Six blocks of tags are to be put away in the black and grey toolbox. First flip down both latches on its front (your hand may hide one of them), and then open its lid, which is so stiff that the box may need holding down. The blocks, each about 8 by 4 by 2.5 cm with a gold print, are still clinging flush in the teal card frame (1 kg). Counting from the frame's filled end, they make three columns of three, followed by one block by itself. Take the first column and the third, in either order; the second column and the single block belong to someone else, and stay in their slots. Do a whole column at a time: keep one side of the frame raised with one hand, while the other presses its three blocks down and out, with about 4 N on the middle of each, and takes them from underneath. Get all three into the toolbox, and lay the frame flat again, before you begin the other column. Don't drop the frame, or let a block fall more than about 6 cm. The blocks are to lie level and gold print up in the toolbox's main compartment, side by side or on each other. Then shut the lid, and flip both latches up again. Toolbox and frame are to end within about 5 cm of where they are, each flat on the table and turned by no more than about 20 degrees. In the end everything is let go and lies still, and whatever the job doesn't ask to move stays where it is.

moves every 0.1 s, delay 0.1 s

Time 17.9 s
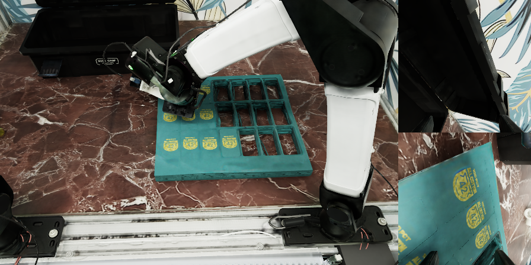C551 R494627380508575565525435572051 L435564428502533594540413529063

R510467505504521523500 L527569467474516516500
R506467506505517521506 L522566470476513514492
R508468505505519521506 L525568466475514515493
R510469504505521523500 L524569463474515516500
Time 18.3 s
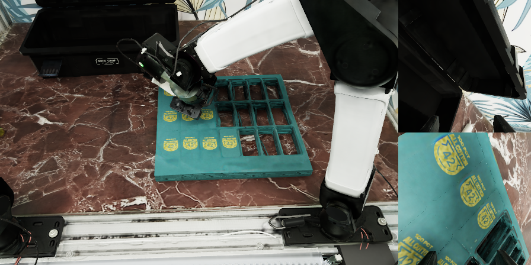C551 R500627378511579560542442569055 L442569422509542590552421532053

R505470506506517520500 L520565467476512514492
R508470506505519521500 L521565464475514515492
R508471506505520522500 L522565461474515517500
R513472504503523524507 L526567456473517519492
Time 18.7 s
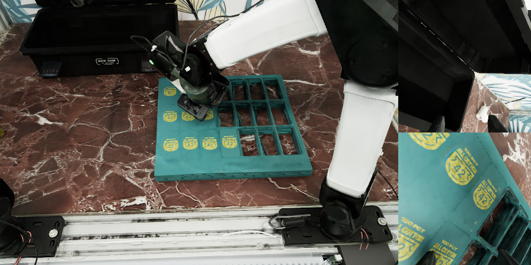C551 R506628376514583553559450564057 L448575416513553584563430534043

R516473504503525525507 L529565453472518520492
R515474504503526525506 L528564453472518520489
R514475503503526525500 L525565453472518521493
R504475506505518520505 L515564463475513518489
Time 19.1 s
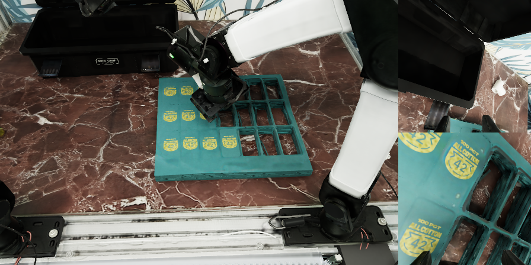C551 R515628373514589544578463550065 L458580407519565574577443530031

R504475507505518520500 L514569462474513520492
R506476507505520520500 L515568459473514521495
R512477505504523522500 L521567454472516522492
R507475509506518518500 L513561461475512519492
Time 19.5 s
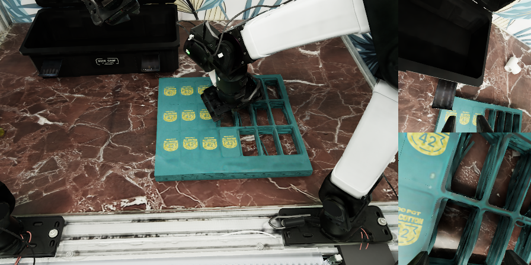C551 R521629370512593535590475536069 L466586401520575563586456525020

R506476509506518518500 L509562459475512520500
R498476512508512515500 L500556466478508518500
R502477510508513515506 L504556463478510519494
R504477512508514515506 L506556461478511519494
